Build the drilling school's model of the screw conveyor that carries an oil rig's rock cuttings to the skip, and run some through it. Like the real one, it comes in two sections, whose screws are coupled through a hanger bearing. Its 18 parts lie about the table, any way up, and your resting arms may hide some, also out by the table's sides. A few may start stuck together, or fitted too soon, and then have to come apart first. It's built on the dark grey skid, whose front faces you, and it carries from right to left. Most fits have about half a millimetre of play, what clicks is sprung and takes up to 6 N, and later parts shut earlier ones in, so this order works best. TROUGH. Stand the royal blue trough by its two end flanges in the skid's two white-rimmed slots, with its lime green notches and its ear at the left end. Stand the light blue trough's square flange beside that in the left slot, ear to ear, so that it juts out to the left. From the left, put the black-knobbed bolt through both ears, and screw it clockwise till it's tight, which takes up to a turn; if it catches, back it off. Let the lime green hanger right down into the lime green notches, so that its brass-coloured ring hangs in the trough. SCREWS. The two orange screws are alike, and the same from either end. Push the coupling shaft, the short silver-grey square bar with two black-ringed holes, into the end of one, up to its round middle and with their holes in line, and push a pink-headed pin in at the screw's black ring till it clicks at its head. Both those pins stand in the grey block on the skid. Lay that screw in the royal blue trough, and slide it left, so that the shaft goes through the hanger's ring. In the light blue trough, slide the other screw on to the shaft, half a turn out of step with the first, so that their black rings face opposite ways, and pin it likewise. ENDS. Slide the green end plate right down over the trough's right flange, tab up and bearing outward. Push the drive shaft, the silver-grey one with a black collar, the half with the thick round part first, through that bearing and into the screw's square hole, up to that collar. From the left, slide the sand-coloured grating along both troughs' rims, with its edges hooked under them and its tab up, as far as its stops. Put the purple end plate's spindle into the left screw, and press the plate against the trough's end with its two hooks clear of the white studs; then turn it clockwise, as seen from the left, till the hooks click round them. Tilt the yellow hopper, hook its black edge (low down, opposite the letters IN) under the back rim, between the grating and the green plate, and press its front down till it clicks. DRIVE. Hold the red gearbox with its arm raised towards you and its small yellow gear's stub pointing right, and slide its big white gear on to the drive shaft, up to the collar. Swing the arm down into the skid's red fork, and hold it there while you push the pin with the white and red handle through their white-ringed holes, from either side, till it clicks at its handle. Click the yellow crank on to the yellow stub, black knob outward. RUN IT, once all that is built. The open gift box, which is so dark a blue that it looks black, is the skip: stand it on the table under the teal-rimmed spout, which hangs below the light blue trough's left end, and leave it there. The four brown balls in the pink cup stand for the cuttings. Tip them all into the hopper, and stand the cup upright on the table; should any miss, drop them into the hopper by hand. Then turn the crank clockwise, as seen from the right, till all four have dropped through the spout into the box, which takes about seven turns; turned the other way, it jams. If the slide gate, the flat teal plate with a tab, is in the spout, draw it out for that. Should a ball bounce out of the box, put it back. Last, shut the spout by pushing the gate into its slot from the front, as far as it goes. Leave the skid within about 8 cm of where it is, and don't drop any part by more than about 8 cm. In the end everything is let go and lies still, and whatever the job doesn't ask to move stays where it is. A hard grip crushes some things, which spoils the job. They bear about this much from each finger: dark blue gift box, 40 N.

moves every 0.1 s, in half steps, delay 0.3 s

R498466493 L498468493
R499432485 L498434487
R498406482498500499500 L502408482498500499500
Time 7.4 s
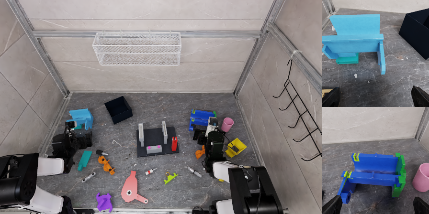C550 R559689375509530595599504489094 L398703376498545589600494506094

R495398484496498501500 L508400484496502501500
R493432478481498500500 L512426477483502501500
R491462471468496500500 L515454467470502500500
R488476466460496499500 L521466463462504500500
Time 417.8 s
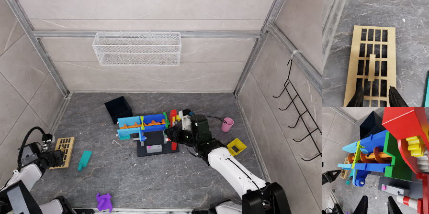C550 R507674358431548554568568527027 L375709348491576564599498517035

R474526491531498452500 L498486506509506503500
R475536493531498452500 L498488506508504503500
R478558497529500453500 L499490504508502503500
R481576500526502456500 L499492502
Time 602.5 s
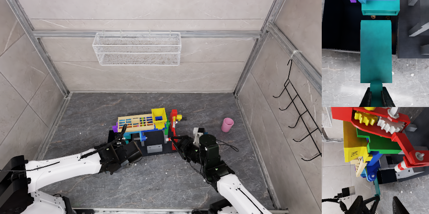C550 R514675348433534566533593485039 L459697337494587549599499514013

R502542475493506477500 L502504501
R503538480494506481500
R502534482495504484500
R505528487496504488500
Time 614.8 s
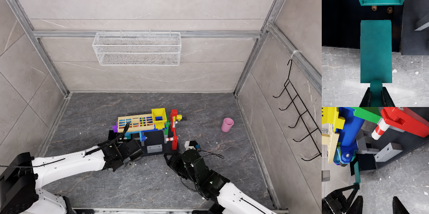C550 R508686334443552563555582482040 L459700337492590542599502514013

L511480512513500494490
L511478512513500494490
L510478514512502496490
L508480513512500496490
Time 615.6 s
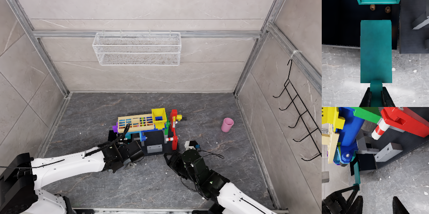C550 R508686334443552563555582482040 L460699336493590544599501513013

L502500505
hold
hold
hold
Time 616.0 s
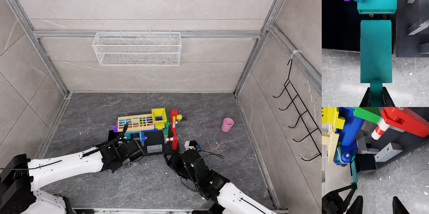C550 R508686334443552563555582482040 L460697337494588547599499514013

hold
L499502502
L500502506
L499502508
L501502511
L500502513
L499502515
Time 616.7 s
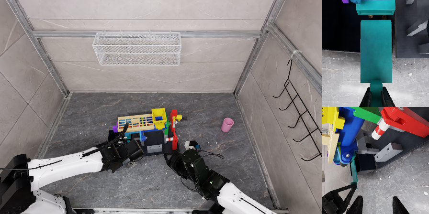C550 R508686334443552563555582482040 L461697338495588547599499513013

L501502511
L502502507
L504504506
L504504506
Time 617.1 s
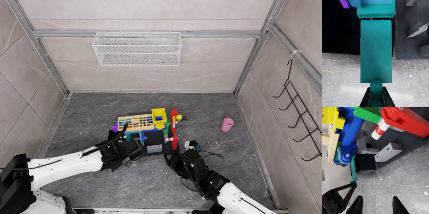C550 R508686334443552563555582482040 L460697339495588548599499513013

L502504505
L503502503
L505500504
L506498502
L506498502
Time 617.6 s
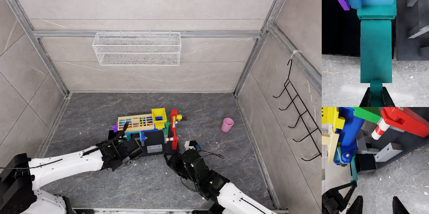C550 R508686334443552563555582482040 L460697339494588547599500513013

hold
hold
hold
hold
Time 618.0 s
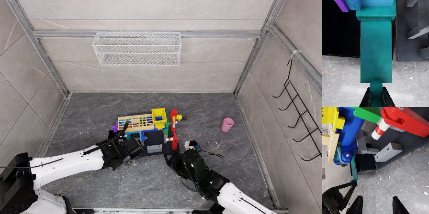C550 R508686334443552563555582482040 L460697340494588547599500513013

hold
L500500500
L499498502
L499498504
L498498506
L497500508
L499500508
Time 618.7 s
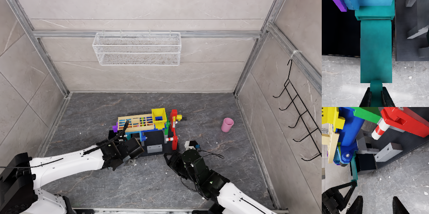C550 R508686334443552563555582482040 L461697340495588547599499513013

L500500506
L502500507
L500500506
L500500506
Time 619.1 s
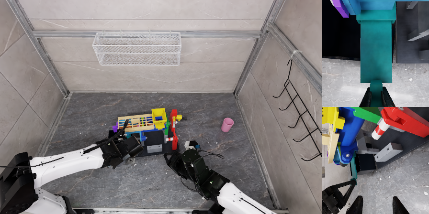C550 R508686334443552563555582482040 L460697341494588547599499514013

L501500504
hold
hold
hold
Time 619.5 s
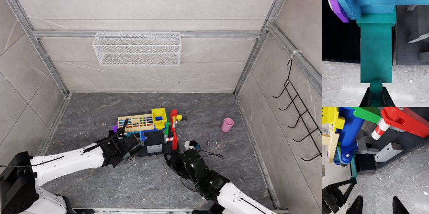C550 R508686334443552563555582482040 L460697342494588547599499513013

L500498506
L500498513
L501500517
L501500517
L501500517
L501500517
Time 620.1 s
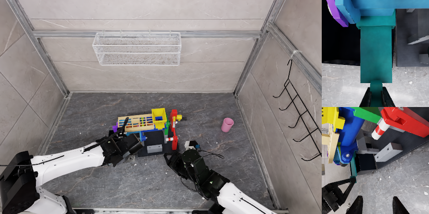C550 R508686334443552563555582482040 L460697343494588547599499514013

L501500517
L501500517
L501500517
L501500517
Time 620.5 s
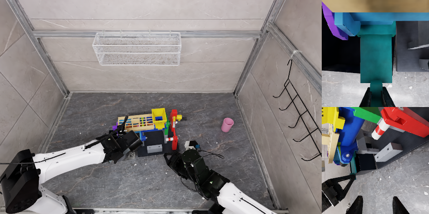C550 R508686334443552563555582482040 L460697346494588547599499514013

L501500517
L501500517
L501500517
L501500517
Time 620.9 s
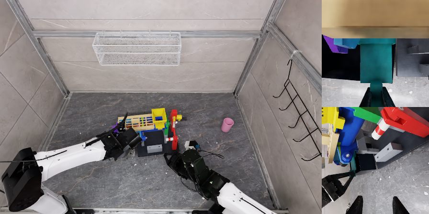C550 R508686334443552563555582482040 L459697349494588547599499514013

L501500515
L502500513
L501500511
L501500511
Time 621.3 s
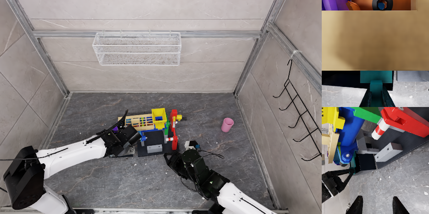C550 R508686334443552563555582482040 L459697352494588547599499514013

L501500511
L501500511
L501502509
L502500507
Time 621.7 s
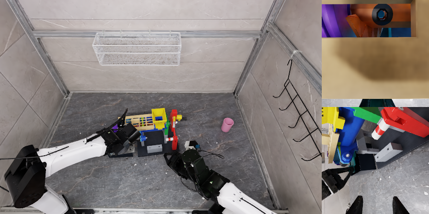C550 R508686334443552563555582482040 L459697353494588547599500513013

L502502507
L502502507
L502502507
L502502507
L502502505
L502502505
L502500505
L502500505
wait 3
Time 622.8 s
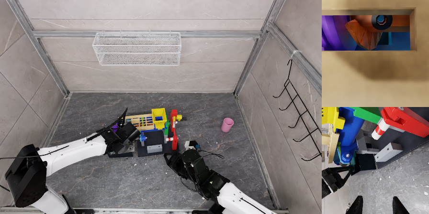C550 R508686334443552563555582482040 L458697354494588546599500513013

L503500503
L502500505
L502500507
L501500509
L502500507
L502500505
L502500505
L502500505
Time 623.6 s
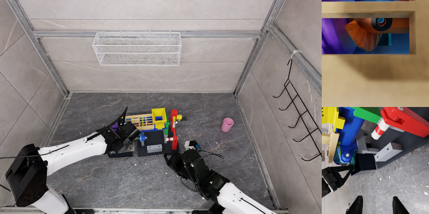C550 R508686334443552563555582482040 L458697355494588546599500513013

L502500505
L503500503
L503500503
L503500503
L503500503
L503500503
L503500503
L503500503
L503500503
L502500501
hold
L502500501501498498519
L502500501501498498519
L503500499501498498517
L498498489
L495498484
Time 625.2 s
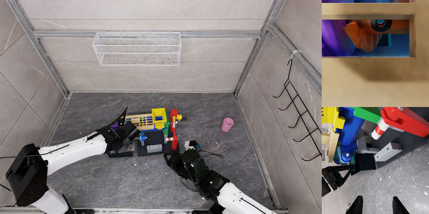C550 R508686334443552563555582482040 L458697355494589546599500513015

L495498484
L493498485
L495472473
L500446464
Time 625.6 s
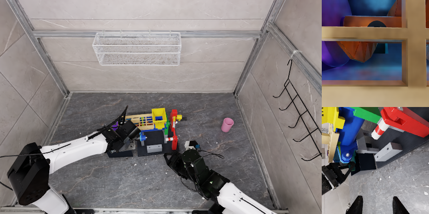C550 R508686334443552563555582482040 L459698357496588548599498513032

L492420455502500501513
L482406454503498499513
L457416454501496503508
L442430453500496506500
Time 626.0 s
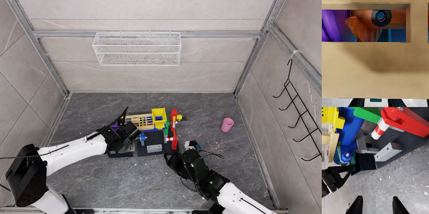C550 R508686334443552563555582482040 L459696354494589545599500513032

L437444455499496508500
L440450460499498508500
L458466475500498506500
L472480488
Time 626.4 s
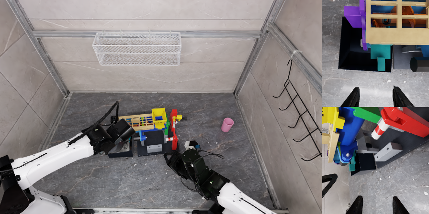C550 R508686334443552563555582482040 L456682348497588547599496513045

L486490497
L491494501
L492492504
L494492504
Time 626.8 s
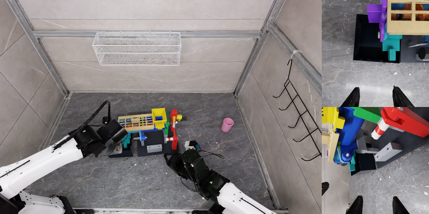C550 R508686334443552563555582482040 L450677342496589546599498513045

L496492505
L497494503
L497496503
hold
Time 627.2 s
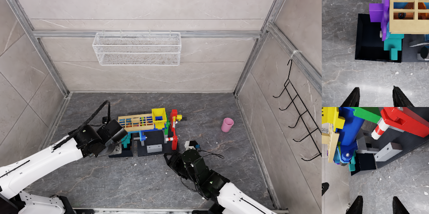C550 R508686334443552563555582482040 L450677342495589545599499513045

hold
hold
hold
hold
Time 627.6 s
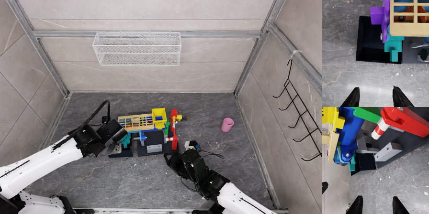C550 R508686334443552563555582482040 L449676342494588546599499514045

hold
hold
hold
hold
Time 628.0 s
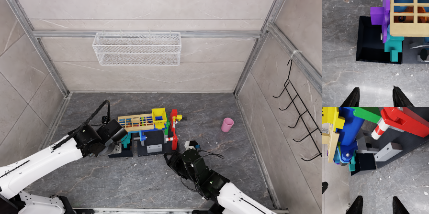C550 R508686334443552563555582482040 L449676342494588547599499514045

hold
hold
hold
hold
